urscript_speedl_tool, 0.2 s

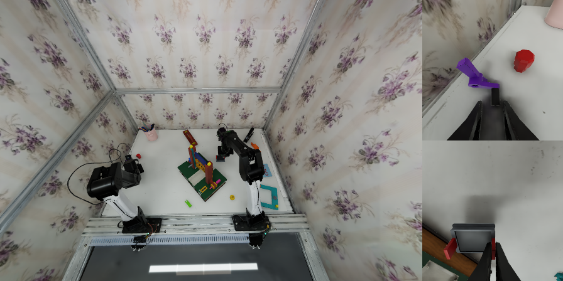R 97 811 540, 2 100 9, 100 -2 2, 4. L -557 868 484, -50 56 66, 84 11 54, 28. Camera 883, 0 76 65, 100 0 0

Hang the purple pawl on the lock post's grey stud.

speedl(in_tool([0.005, -0.002, -0.014, 0.04, 0.00, -0.66]), a=5) # right
rq_move(255) # right
speedl(in_tool([0.000, -0.004, 0.035, 0.00, -0.01, 0.02]), a=5) # left
rq_move(171) # left
